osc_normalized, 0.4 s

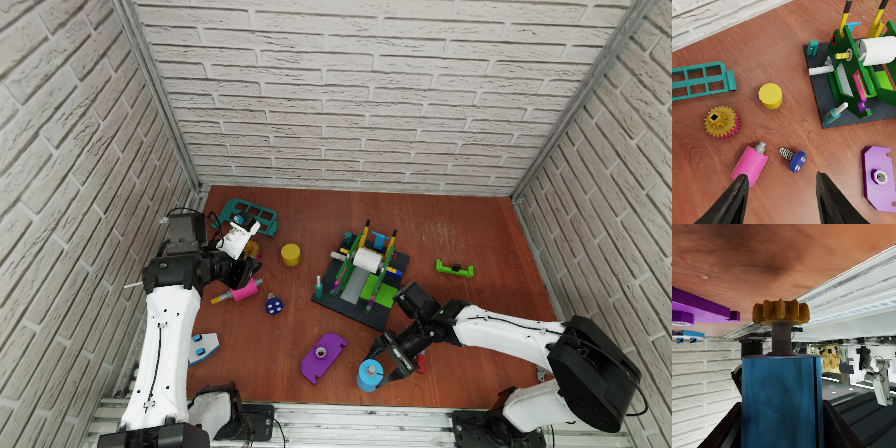R 93 -16 104, -47 72 -51, -84 -54 1, 52. L 285 274 249, 58 -37 -73, -53 -85 0, 49. Camera -111 93 905, 61 -2 -79, 2 -100 4

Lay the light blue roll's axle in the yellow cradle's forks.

[-0.001, -0.002, 0.000, 0.000, 0.000, 0.000, 0.11, 0.000, 0.000, 0.000, 0.000, 0.000, 0.000, -0.07]
